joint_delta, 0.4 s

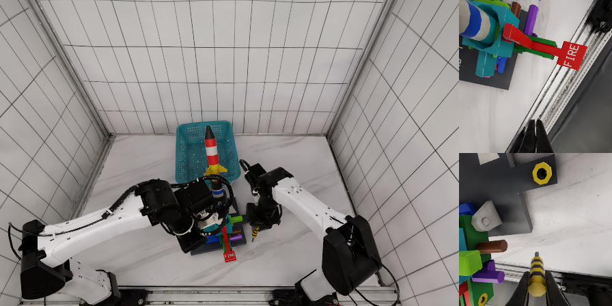R joints 29 87 67 -72 -12 30, 198 -153 121, -15 17 -97, -3 -99 -16, 15. L joints -62 87 84 -76 9 -3, 118 28 202, -7 -24 -97, -86 -48 19, 0. Camera -123 -60 886, 65 0 -76, 0 -100 0

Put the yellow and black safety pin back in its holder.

R541492562574649454485
